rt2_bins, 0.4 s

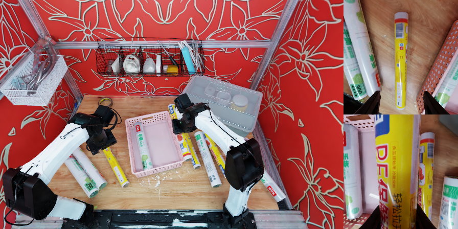R 367 -87 156, 31 25 -92, 27 -95 -17, 39. L 269 252 163, 19 14 -97, 59 -81 0, 62. Camera -138 -59 874, 64 1 -77, 0 -100 -1

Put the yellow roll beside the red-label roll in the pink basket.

0 147 151 123 72 107 117 187 139 125 84 125 109 126 85
